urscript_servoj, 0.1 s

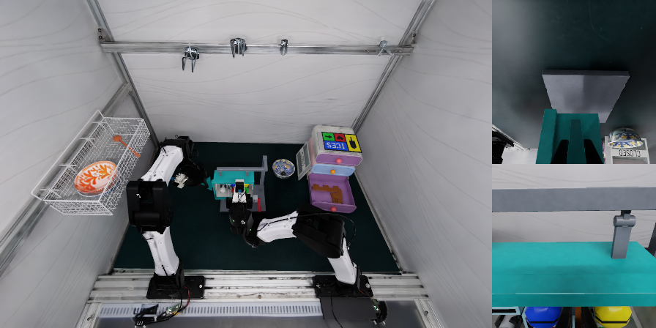R joints 66 121 66 53 66 3, 337 78 175, 100 0 -2, 0 -100 -2, 9. L joints -2 111 97 -76 24 -92, 363 226 145, -2 -42 -91, 100 0 -2, 10. Camera -125 64 865, 64 -2 -76, -1 -100 1
servoj([1.1581, 2.1204, 1.1472, 0.9279, 1.1514, 0.0588]) # right
rq_move(230) # right
servoj([-0.0399, 1.9293, 1.6922, -1.3334, 0.4274, -1.5994]) # left
rq_move(226) # left

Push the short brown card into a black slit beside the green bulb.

servoj([1.1584, 2.1226, 1.1472, 0.9298, 1.1543, 0.0559]) # right
rq_move(255) # right
rq_move(255) # left
